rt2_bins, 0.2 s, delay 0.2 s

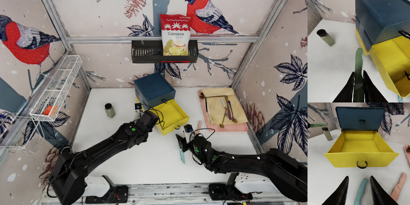R 267 -79 121, 83 42 -36, 46 -89 1, 49. L 310 138 188, 76 6 -65, 12 -99 4, 18. Camera -133 85 883, 64 -2 -77, -2 -100 1

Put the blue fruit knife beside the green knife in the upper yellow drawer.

0 119 127 118 126 136 114 139 134 106 135 127 130 138 255
